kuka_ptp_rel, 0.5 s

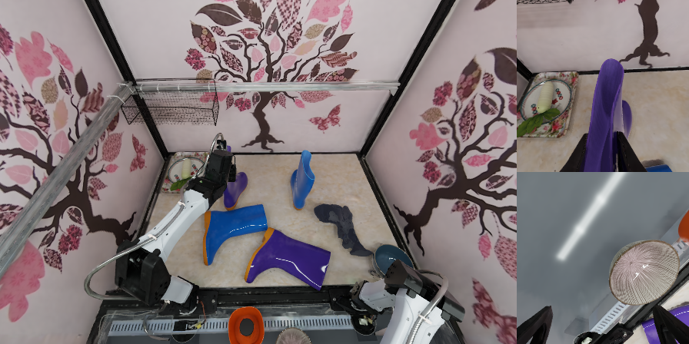R joints 140 94 78 -73 10 10, -206 -94 130, 10 14 -98, 76 63 17, 95. L joints -26 84 74 -23 -23 -9, 421 183 273, 87 3 -49, 0 -100 -7, 28. Camera -123 60 882, 64 -1 -77, -2 -100 0

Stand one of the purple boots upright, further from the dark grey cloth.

R: PTP_REL {A1 -0.12, A2 0.00, A3 0.03, A4 -0.10, A5 -0.17, A6 0.03}
R: GRIP(94.6)
L: PTP_REL {A1 -0.30, A2 0.04, A3 0.03, A4 0.19, A5 -0.23, A6 -0.08}
L: GRIP(0.0)
